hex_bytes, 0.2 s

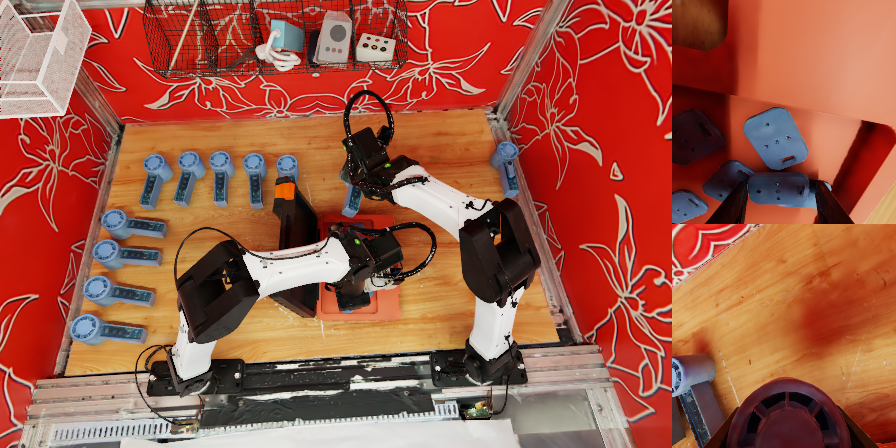R 56 773 547, -14 78 61, 90 36 -26, 59. L 30 859 267, 1 100 1, 19 0 -98, 48. Camera 888, 0 88 47, 100 0 0

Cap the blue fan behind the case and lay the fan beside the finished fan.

800800800800800800D188068018028008008007D4
